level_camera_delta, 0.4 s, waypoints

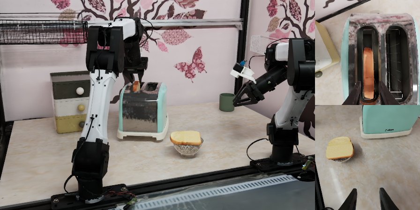R 279 321 1128, -77 62 16, 20 1 98, 37. L -83 273 1265, 5 88 47, 99 0 -11, 27. Camera 488, 0 28 96, 100 0 0

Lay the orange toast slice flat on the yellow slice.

R500500500500500500501 L498512506500500500499
